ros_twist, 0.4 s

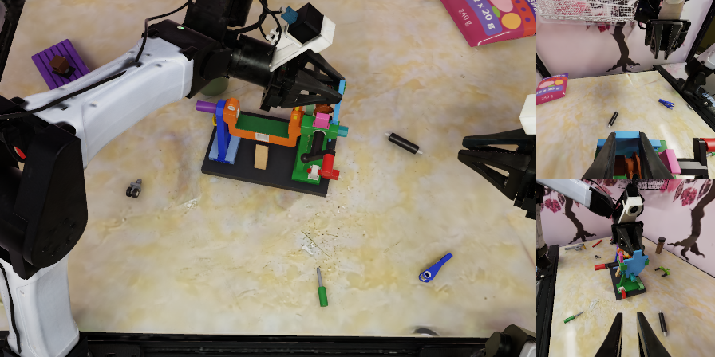R 248 -231 234, 45 84 -30, 88 -47 0, 18. L 362 -69 204, -18 -95 -26, -98 19 -1, 25. Camera -2 12 712, 41 1 -91, 1 -100 -1

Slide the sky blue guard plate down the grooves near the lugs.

right_twist: {linear: {x: 0.000, y: 0.000, z: 0.000}, angular: {x: 0.00, y: 0.00, z: 0.00}}
right_gripper: {position: 0.018}
left_twist: {linear: {x: 0.003, y: -0.001, z: -0.014}, angular: {x: 0.02, y: 0.02, z: 0.02}}
left_gripper: {position: 0.000}
